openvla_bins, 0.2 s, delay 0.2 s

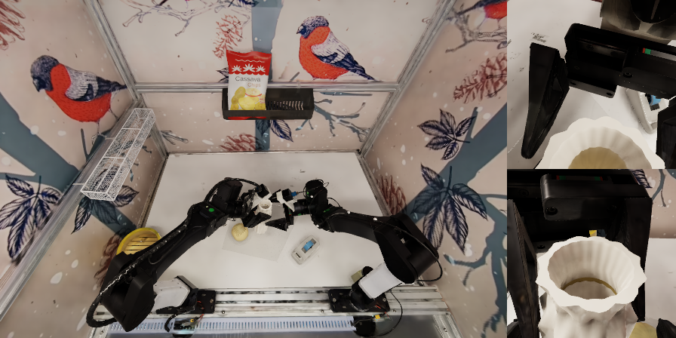R 52 157 769, -99 13 7, -6 -77 64, 90. L 39 149 756, 80 14 59, 34 69 -63, 58. Camera 887, 0 -64 -77

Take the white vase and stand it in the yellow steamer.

142 135 127 134 137 114 254 84 130 127 128 101 96 114
